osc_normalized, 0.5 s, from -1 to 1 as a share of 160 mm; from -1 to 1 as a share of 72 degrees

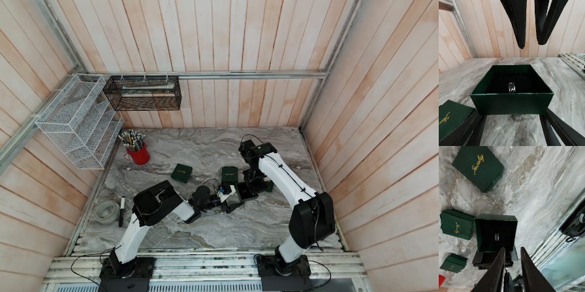R 254 -201 154, -5 -1 -100, -93 -37 5, 26. L 274 -147 66, 26 -96 -11, -96 -25 -9, 79. Camera -116 -65 913, 63 0 -78, -1 -100 -1

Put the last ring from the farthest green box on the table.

[0.001, 0.061, -0.093, 0.002, -0.010, -0.002, 0.48, 0.000, 0.000, 0.000, 0.000, 0.000, 0.000, -0.60]
